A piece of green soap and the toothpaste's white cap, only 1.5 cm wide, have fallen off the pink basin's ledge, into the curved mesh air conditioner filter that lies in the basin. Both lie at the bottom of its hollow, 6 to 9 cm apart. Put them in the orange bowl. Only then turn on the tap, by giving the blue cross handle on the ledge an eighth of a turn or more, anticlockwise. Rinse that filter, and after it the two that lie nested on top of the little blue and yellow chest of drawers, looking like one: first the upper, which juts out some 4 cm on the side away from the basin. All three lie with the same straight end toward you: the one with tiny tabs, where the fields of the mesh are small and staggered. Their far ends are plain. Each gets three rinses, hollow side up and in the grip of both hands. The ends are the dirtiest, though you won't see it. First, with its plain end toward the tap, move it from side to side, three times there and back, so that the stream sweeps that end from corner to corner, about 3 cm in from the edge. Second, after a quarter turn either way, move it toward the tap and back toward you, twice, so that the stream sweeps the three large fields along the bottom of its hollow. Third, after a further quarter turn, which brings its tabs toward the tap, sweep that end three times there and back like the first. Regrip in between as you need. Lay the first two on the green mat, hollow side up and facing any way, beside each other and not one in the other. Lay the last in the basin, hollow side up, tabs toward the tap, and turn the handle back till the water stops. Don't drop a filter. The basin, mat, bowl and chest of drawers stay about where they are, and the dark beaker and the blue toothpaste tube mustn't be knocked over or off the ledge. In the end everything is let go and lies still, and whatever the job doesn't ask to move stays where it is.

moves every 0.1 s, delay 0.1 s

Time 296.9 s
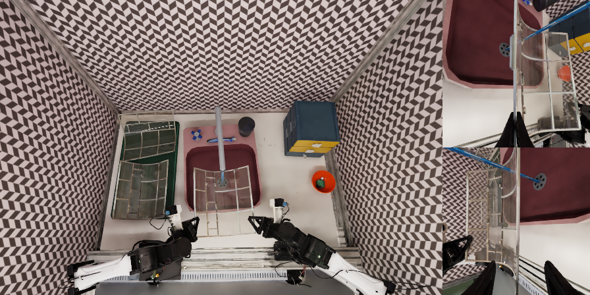C571 R528737263428555543561579501051 L474736260546562563575434510001

R515489491 L497502503501502500500
R512493493516489488500 L496505505501507501500
R508490496534476480500 L497508505501513502500
R504491499549465473500 L498511506501519502500
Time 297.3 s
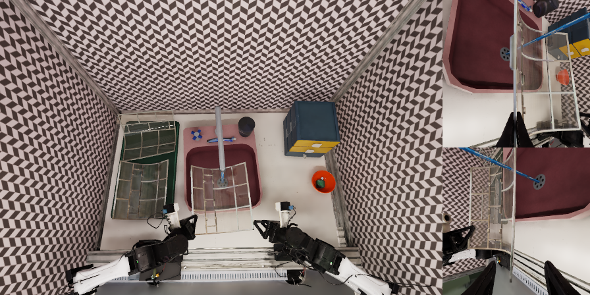C571 R532734260429556542565575509051 L471736263546561565574433511001

R502491500556459469500 L502510505502525501500
R501490501560455468500 L507509504503530500500
R501489501562454467500 L512507502503534499500
R500488500563453466500 L516505501504536498500
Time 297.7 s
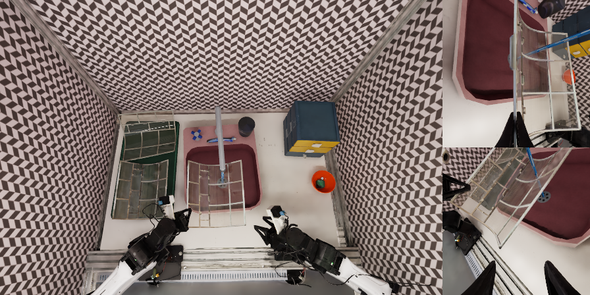C571 R532734260430557543568535564051 L465740270548562562576435505001

R499488499563452466500 L519504501505538497500
R500488500564452466500 L520505502505538497500
R499488500564452466500 L518504503506536496500
R502491502549463474500 L517501504506535495500
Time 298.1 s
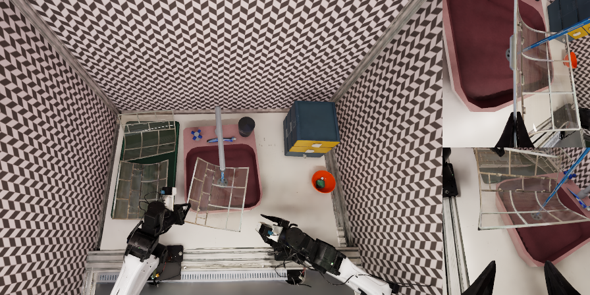C571 R531733259430557543530469590051 L464744274560563549577437489001

R505495505534474481500 L516497505508534493500
R510499509525481485500 L516493507509533493500
R512502512521483487500 L515489509510532492500
R512505510520482486500 L515488509510530492500
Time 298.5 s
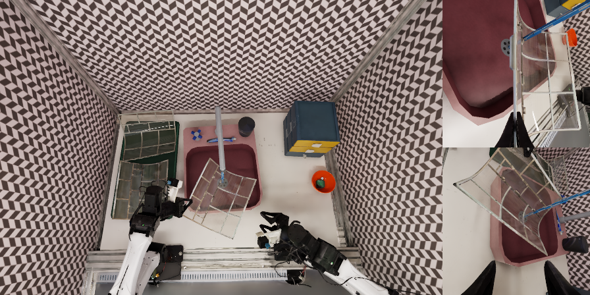C571 R534734262433557548499435576051 L465749279570564533572436472001

R511509507520480486500 L514490508508529492500
R510512503519479485500 L514493506506528492500
R510512502518479486500 L514493505504527492500
R505507498514482490500 L512492500503521491500
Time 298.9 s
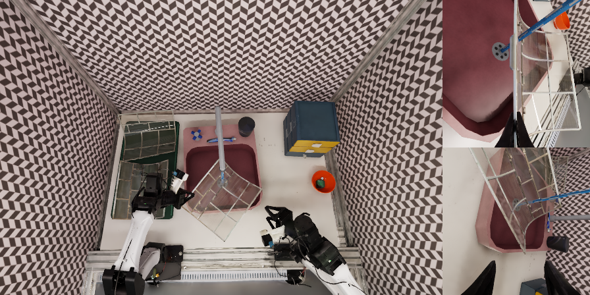C571 R540737267437558552480423561051 L466750286576562519562438452001

R502506498511484492500 L512491497502518491500
R499506497510485493500 L511490494501515491500
R500507499508487494500 L511490496499513491500
R499506500506490496500 L511490495498511491500
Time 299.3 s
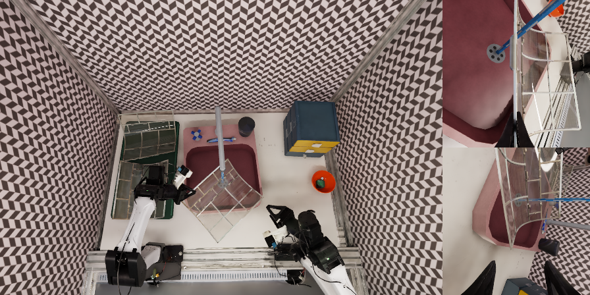C571 R542740269437558552465419548051 L467751288578561510554440441001

R495504500504492499500 L510490493497509491500
R491504500502494500500 L510489492497507491500
R490504502501496501500 L510489493497506491500
R490503504501497502500 L510490493496506492500
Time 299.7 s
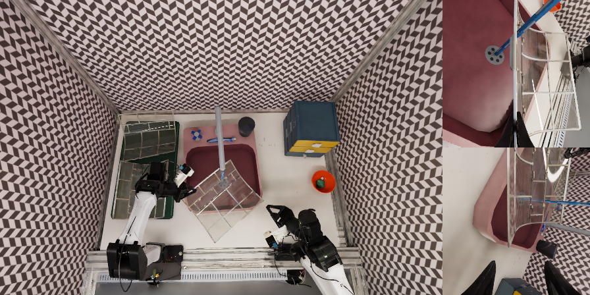C571 R542742269437559551458419542051 L468752289579561507551442436001

R493502505 L510490493496505492500
R496499504 L509490492495504492500
R496497502 L509489491495504491500
R497497501 L509489491495504491500
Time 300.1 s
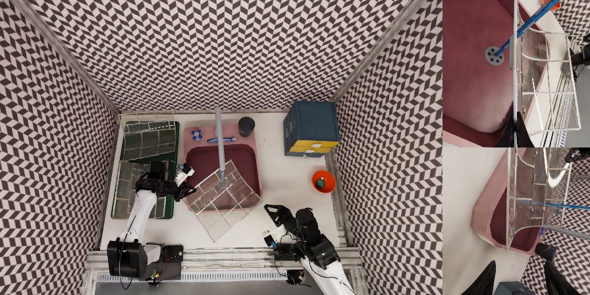C571 R541743270436558551458419540051 L468752290579561506549442435001

R497498501 L509489492495503491500
R497498500 L508490493496502492500
R497499500 L507492494497502494500
R497499499 L505494496498501496500
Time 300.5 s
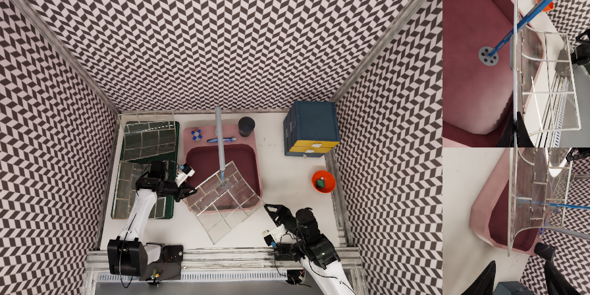C571 R541743270436558551458418540051 L469750289582558502546438436001

R498499499 L503496498
hold
hold
hold
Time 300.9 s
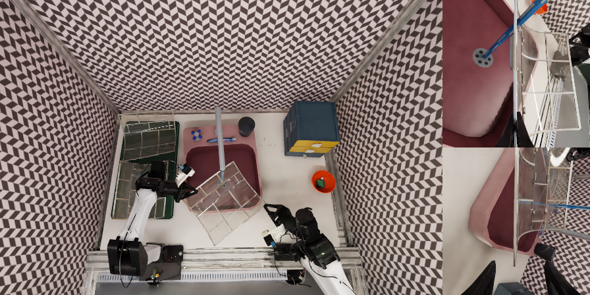C571 R540743270436557551459418540051 L470749288583555501543436437001

hold
hold
R492510507
R483520513501501501500
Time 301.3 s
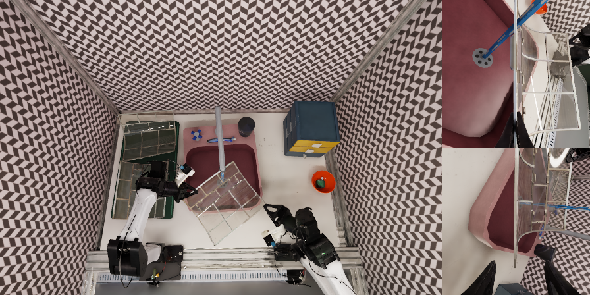C571 R540743270435557550459418540051 L470749288583555501543436437001

R480524516
R483516519503503501500
R491500518506505502500
R496492515506505503500
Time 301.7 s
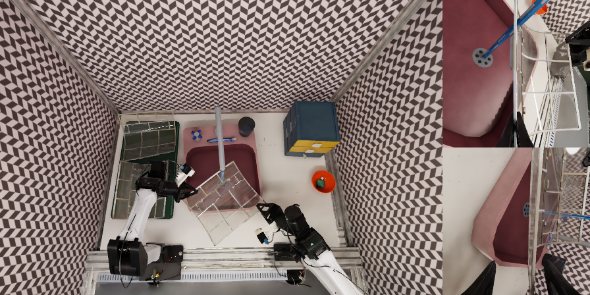C571 R534752272434560546457420543051 L470749288583555501543435437001

R499492509505504502500
R501495506504503501500
R502498504503502500460
R502499503502502500460
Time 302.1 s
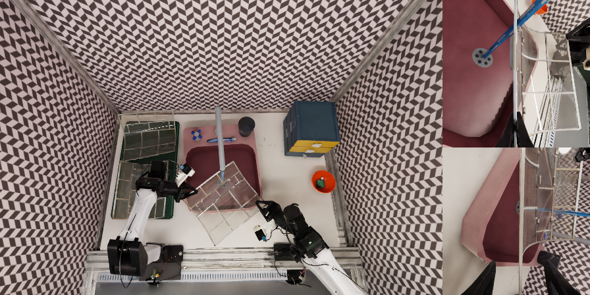C571 R533750275434556550460418541042 L470749288583555501543435437001

R502499502502501499468
R501499501501501500488
hold
hold
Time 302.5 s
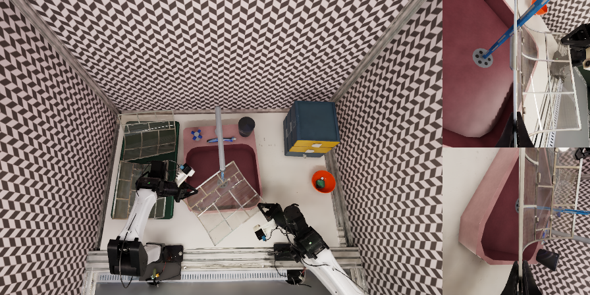C571 R534750275435556551461417540002 L470749288584555501543436437001

hold
L499501500500500500540
L499501500500500500540
L499501500500500500537
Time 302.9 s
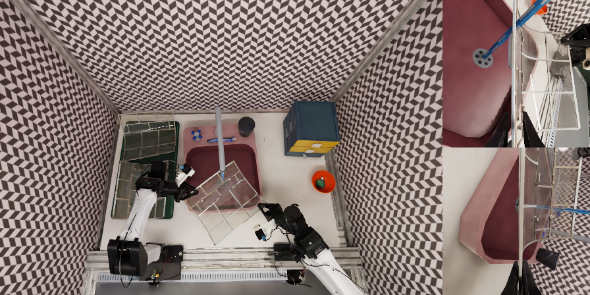C571 R534750275435556552461417540002 L470749288584555501543436437027

L499501500500500500512
L500501500500500500506
hold
hold
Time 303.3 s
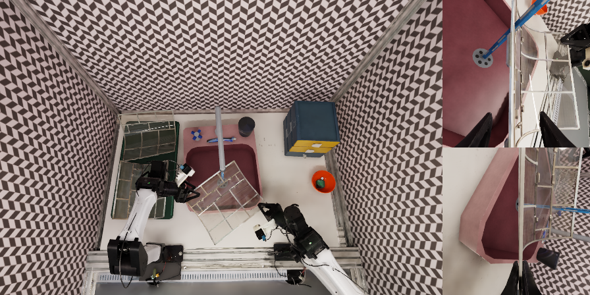C571 R534750276436556552461417540002 L470749288584555501543436437051

hold
L492495500
L484489501
L475480499502501502500
L470474498503502503500
L479478487508505507500
